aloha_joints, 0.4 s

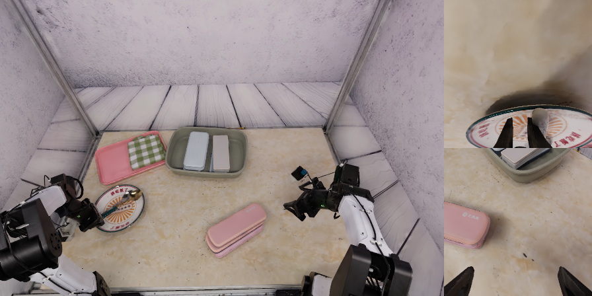R joints -20 73 48 -44 -41 -58, 287 -296 149, 48 51 -71, 71 -70 -2, 89. L joints 26 96 53 -46 12 -104, 264 397 39, 13 -18 -98, 77 64 -2, 14. Camera -120 -50 890, 65 0 -76, -2 -100 -1
[0.462, 1.670, 0.931, -0.805, 0.212, -1.818, 0.15, -0.341, 1.278, 0.833, -0.774, -0.709, -1.004, 0.99]

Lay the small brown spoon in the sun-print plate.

[0.472, 1.683, 0.890, -0.750, 0.216, -1.808, 0.29, -0.341, 1.275, 0.833, -0.774, -0.709, -1.004, 1.00]
